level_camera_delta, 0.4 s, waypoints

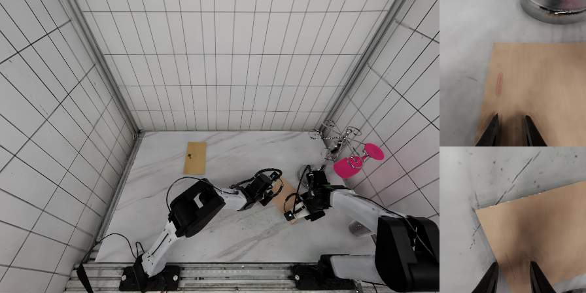R 359 777 290, -2 99 15, -38 -14 91, 33. L 229 786 390, 60 64 47, 61 1 -79, 26. Camera 800, 0 76 65, 100 0 0

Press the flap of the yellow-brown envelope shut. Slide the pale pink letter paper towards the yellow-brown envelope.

R489478505528498518499 L499505496497502501499
